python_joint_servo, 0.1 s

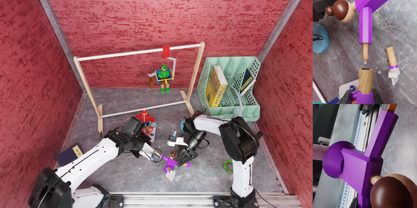R joints 30 118 74 -83 -59 -75, 160 -49 104, -69 59 -43, 63 18 -76, 14. L joints -34 71 50 -38 19 93, 220 88 143, 21 -54 -82, -67 53 -52, 26. Camera -119 73 890, 63 -1 -77, 0 -100 2
right.servo_j([0.522, 2.059, 1.290, -1.450, -1.035, -1.308])
right.gripper.move(0.014)
left.servo_j([-0.595, 1.243, 0.871, -0.667, 0.326, 1.624])
left.gripper.move(0.026)

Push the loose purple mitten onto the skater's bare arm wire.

right.gripper.move(0.000)
left.servo_j([-0.595, 1.244, 0.865, -0.665, 0.328, 1.621])
left.gripper.move(0.000)
